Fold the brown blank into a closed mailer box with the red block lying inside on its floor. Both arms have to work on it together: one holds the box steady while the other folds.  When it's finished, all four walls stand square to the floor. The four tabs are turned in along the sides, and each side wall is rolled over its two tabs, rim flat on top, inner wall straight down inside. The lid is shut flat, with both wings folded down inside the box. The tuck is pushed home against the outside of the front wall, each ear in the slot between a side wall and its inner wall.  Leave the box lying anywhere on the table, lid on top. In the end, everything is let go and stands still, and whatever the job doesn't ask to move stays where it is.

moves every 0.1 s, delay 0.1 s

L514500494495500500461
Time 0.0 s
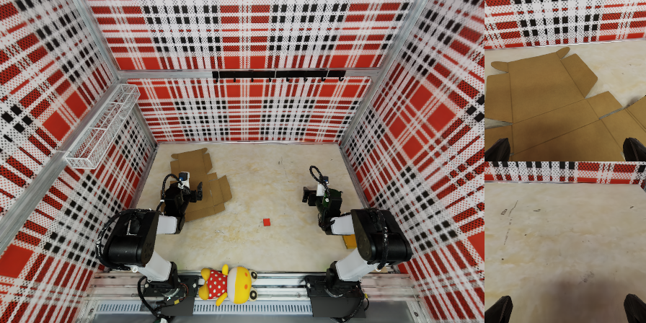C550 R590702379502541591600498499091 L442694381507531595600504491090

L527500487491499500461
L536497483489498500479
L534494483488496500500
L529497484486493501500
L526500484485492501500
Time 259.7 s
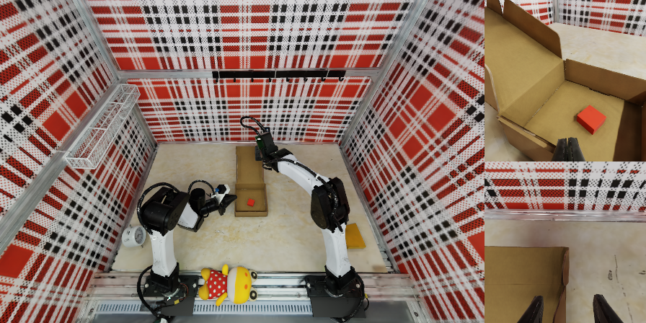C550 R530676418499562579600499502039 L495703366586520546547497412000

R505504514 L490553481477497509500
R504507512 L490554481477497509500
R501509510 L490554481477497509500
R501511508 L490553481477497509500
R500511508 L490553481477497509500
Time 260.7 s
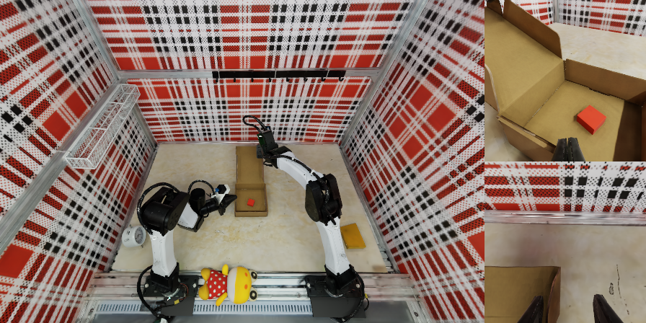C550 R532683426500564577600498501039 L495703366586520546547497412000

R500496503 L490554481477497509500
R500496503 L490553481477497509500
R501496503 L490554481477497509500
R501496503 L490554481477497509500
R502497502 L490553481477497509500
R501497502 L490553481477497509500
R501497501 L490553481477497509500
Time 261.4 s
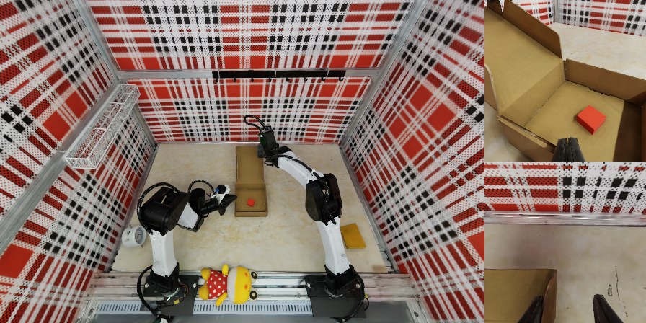C550 R533683426500563577600498501039 L495703366586520546547497412000

R502498501 L490553481477497509500
R502498500 L490554481477497509500
R503498500 L490554481477497509500
R502499499 L490553481477497509500
R501499499 L490553481477497509500
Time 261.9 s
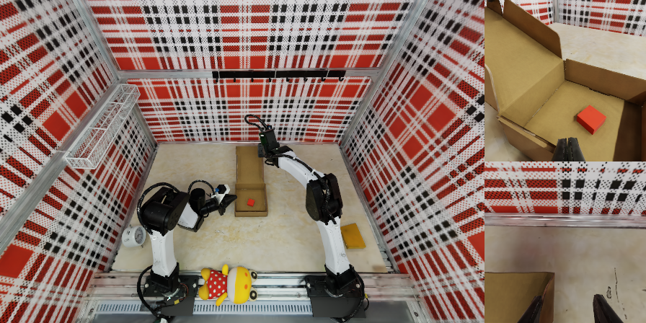C550 R534683427500563578600499501039 L495703366586520546547497412000

L490553481477497509500
R501499498 L490553481477497509500
R501498498 L490553481477497509500
R501495499 L490554481477497509500
R500491500 L490554481477497509500
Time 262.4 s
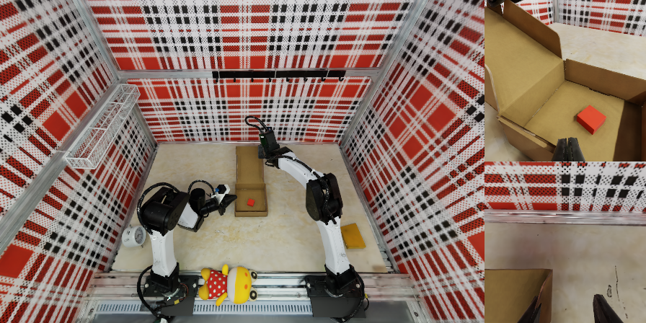C550 R534685427500563577600498502039 L495703366586520546547497412000

R500491500 L490553481477497509500
R501492499 L490553481477497509500
R500492499 L490553481477497509500
R501492499 L490553481477497509500
R500493500 L490553481477497509500
R500496500 L490554481477497509500
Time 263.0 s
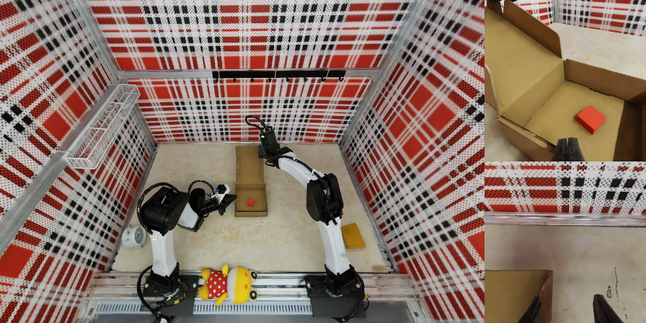C550 R534683426499562578600499502039 L495703366586520546547497412000

L490554481477497509500
L490554481477497509500
L490553481477497509500
L490553481477497509500
R501501500 L490554481477497509500
L490553481477497509500
R502501501 L490553481477497509500
R502501500 L490554481477497509500
R502501500 L490554481477497509500
L490553481477497509500
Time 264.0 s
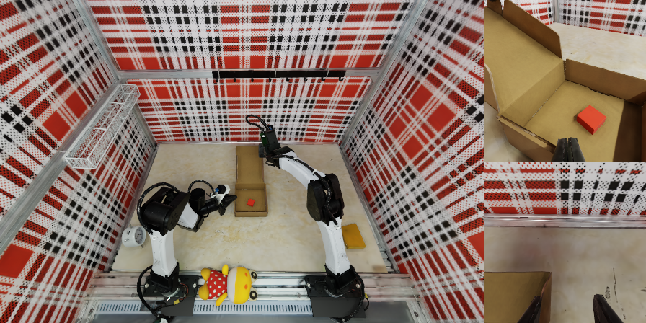C550 R535683427500562578600499501039 L495703366586520546547497412000

L490553481477497509500
L490553481477497509500
L490553481477497509500
L490554481477497509500
L490553481477497509500
L490553481477497509500
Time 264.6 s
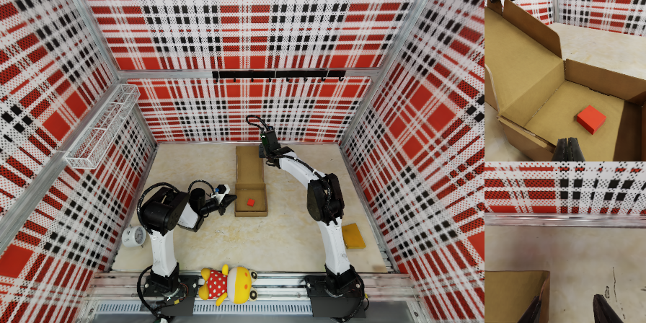C550 R535683426499562578600499502039 L495703366586520546547497412000

L490553481477497509500
L490553481477497509500
L490553481477497509500
L490553481477497509500
L490554481477497509500
L490553481477497509500
R501501500 L490553481477497509500
L490553481477497509500
L490553481477497509500
L490554481477497509500
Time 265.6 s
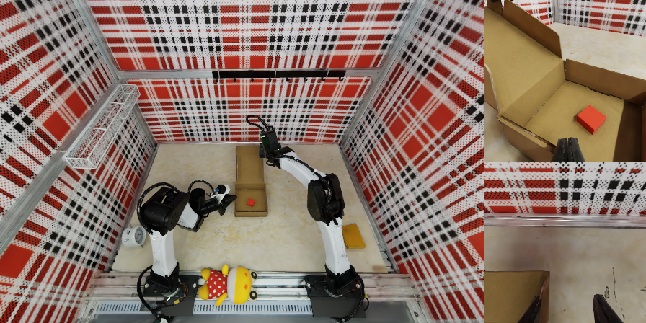C550 R535683426500562578600499501039 L495703366586520546547497412000

L490553481477497509500
L490553481477497509500
L490554481477497509500
L490554481477497509500
L490553481477497509500
R500499500499500500514 L490553481477497509500
R500499500499500500514 L490553481477497509500
R500499500499500500509 L490553481477497509500
L490554481477497509500
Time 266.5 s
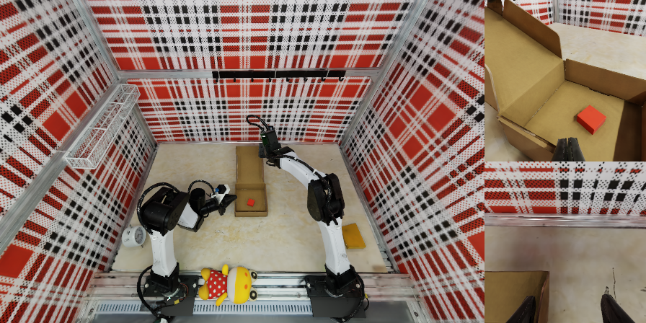C550 R535683426499562578600499502052 L495703366586520546547497412000

L490554481477497509500
L490553481477497509500
R499496498 L490553481477497509500
R499494495 L490553481477497509500
R500494491 L490553481477497509500
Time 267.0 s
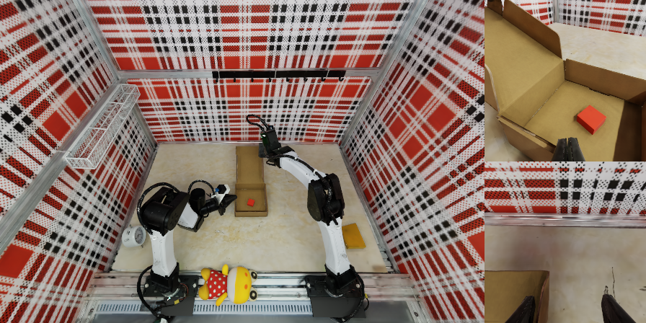C550 R535682426500563578600499502053 L495703366586520546547497412000

R499491489 L490553481477497509500
R501489485 L490554481477497509500
R502492482 L490553481477497509500
R503495481 L490553481477497509500
R502496480 L490554481477497509500
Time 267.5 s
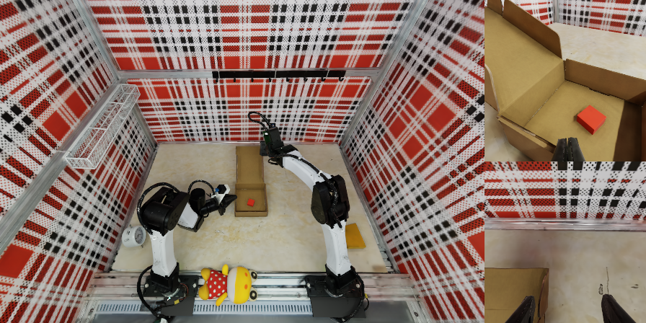C550 R537675423499561579600500502053 L495703366586520546547497412000

R501497480 L490553481477497509500
R501497479 L490553481477497509500
R500502484 L490554481477497509500
R500506489 L490553481477497509500
R500511493498502499500 L490554481477497509500
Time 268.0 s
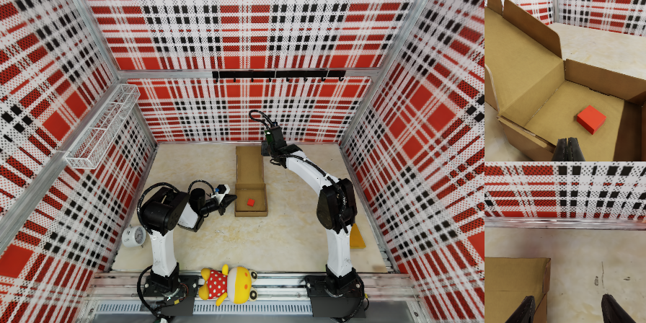C550 R537670418498561579600500503053 L495703366586520546547497412000

R501514494497502499500 L490553481477497509500
R501513494498502499500 L490553481477497509500
R500511495 L490553481477497509500
R500509496 L490554481477497509500
R499502499 L490553481477497509500
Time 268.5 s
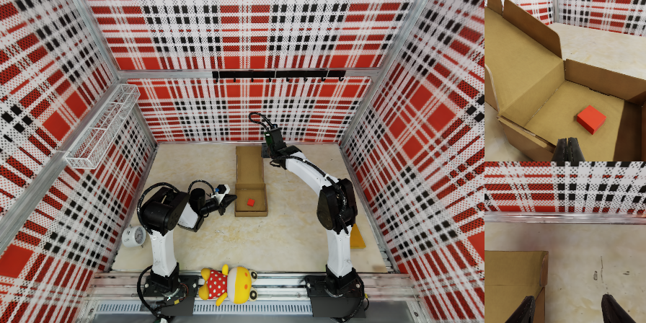C550 R537673417499563577600499502053 L495703366586520546547497412000

L490553481477497509500
R500497501 L490554481477497509500
R500497501 L490554481477497509500
R499498501 L490553481477497509500
R499498501 L490553481477497509500
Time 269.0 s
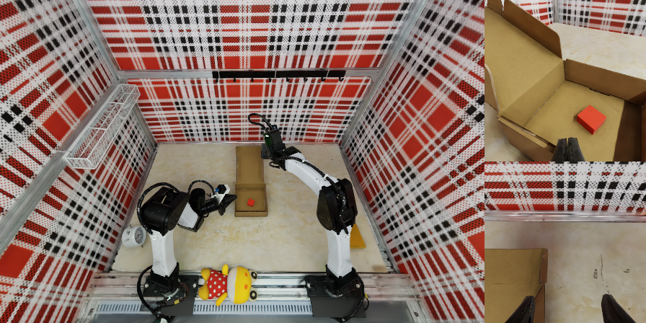C550 R537673417500563578600499501053 L495703366586520546547497412000

L490553481477497509500
L490554481477497509500
L490553481477497509500
R514500498498497505460 L490553481477497509500
R529499497496494510460 L490554481477497509500
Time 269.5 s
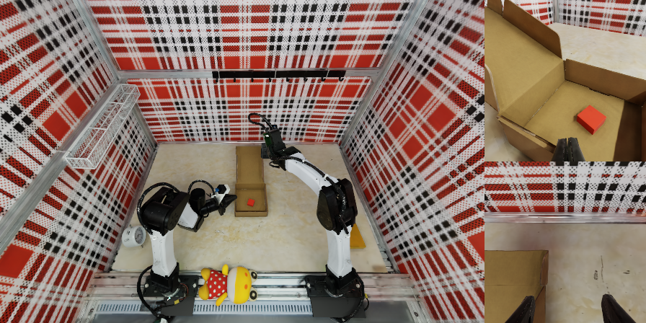C550 R537673416499563578600500501035 L495703366586520546547497412000

R530499496495493512464 L490553481477497509500
R526503500495492516485 L490553481477497509500
R510512500494488519500 L490554481477497509500
R500523496492485522500 L490554481477497509500
R497527495491484524500 L490553482477497509500
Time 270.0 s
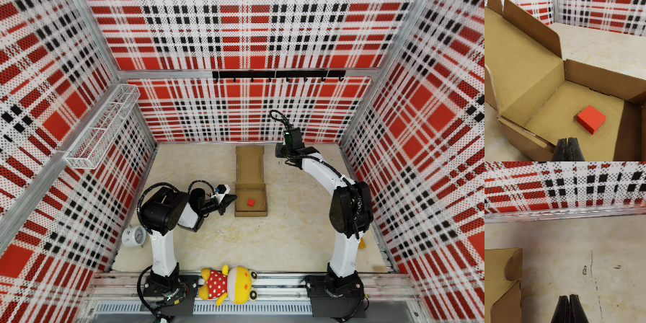C550 R550675415484566573598518505000 L495703366586520546547497412000

R498524495492484525500 L490553481477497509500
R501519497493485526500 L490553481477497509500
R494519499493485527500 L490554481477497509500
R485523500492484527500 L490553481477497509500
R480530501491483527500 L490553481477497509500
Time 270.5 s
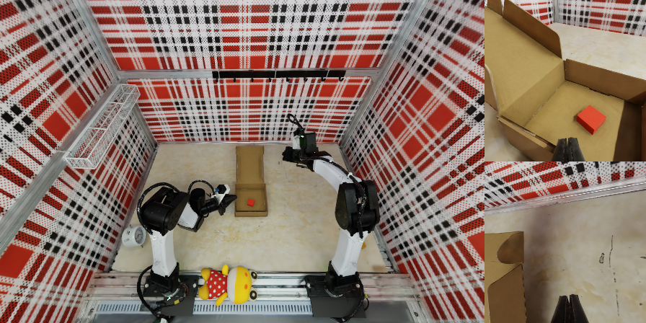C550 R552680415454561564586549516000 L495703366586520546547497412000

R479540501488483527500 L490554481477497509500
R481544500487483527500 L490554481477497509500
R484539500488484527500 L490553481477497509500
R484532501490485527500 L490553481477497509500
R484528501491484527500 L490553481477497509500
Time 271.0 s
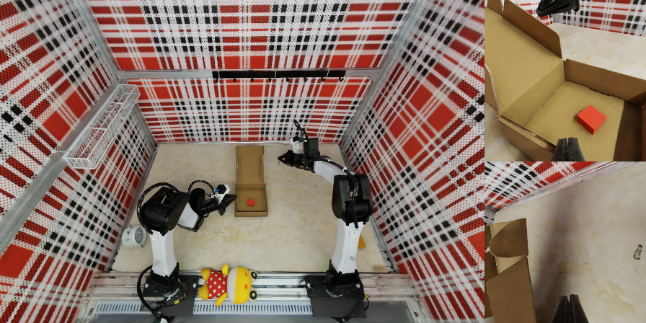C550 R548694415429551548566573518000 L495703366586520546547497412000

R481523503493486525500 L490553481477497509500
R480520503494487521500 L490553481477497509500
R481516502495489518500 L490554481477497509500
R486512501497491513500 L490553481477497509500
R488512501497493511500 L490553481477497509500
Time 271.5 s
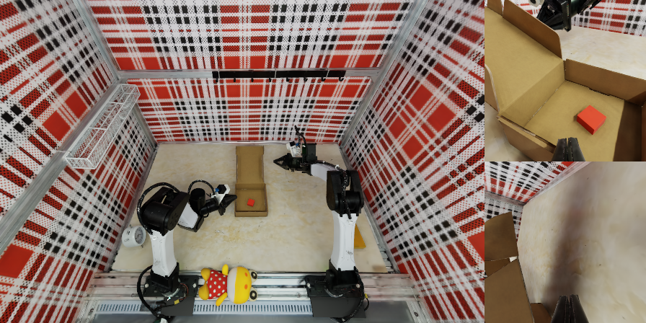C550 R543699417417539540549585519000 L495703366586520546547497412000

R490514500497493509500 L490553481477497509500
R490517501496493509500 L490553481477497509500
R489519500495493508500 L490553481477497509500
R488520498495493508500 L490554481477497509500
R488520498495493508500 L490554481477497509500
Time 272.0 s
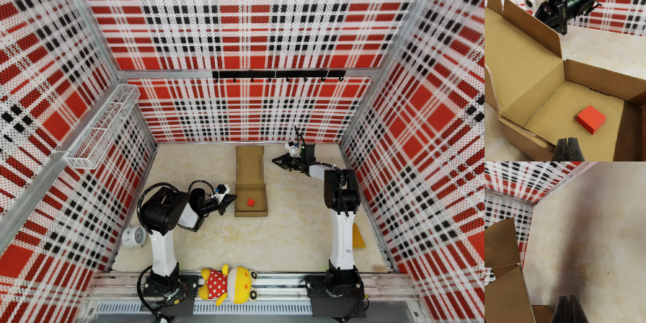C550 R541700418414533538542589519000 L495703366586520546547497412000

R489519497496493507500 L490553481477497509500
R492517497496494506500 L490553481477497509500
R494515497496495504500 L490553481477497509500
R496514497497495503500 L490554481477497509500
R496515497497495503500 L490553481477497509500
